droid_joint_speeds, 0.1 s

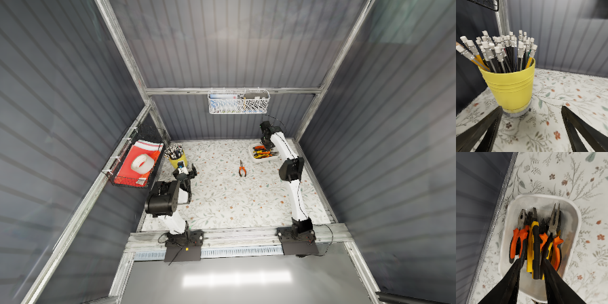R joints 11 146 150 -74 19 78, 557 -248 129, 36 -25 -90, -89 -38 -26, 32. L joints 1 99 19 70 -11 -3, 401 344 117, 96 21 -16, 22 -97 4, 89. Camera -119 76 884, 64 -2 -77, -4 -100 0

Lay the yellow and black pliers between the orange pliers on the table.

[-0.04, 0.10, 0.10, -0.04, -0.06, -0.02, 0.63, 0.00, 0.00, 0.00, 0.00, 0.00, 0.00, 0.00]
